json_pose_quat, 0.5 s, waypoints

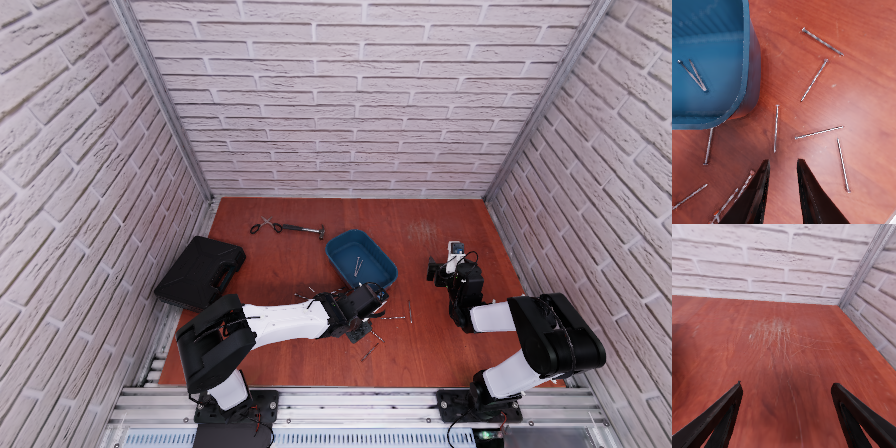R 386 -297 91, 93 -9 -36, -6 -99 10, 89. L 205 -9 63, 35 -32 -88, -82 -56 -12, 27. Camera -115 71 882, 64 -1 -77, -1 -100 1
{"right": {"position": [0.386, -0.297, 0.091], "rotation": [0.056, 0.825, 0.005, 0.563], "gripper": 0.089}, "left": {"position": [0.205, -0.009, 0.063], "rotation": [0.059, 0.850, -0.466, 0.238], "gripper": 0.027}}

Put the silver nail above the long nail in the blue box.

{"left": {"position": [0.211, -0.015, 0.066], "rotation": [0.061, 0.840, -0.474, 0.255], "gripper": 0.028}}
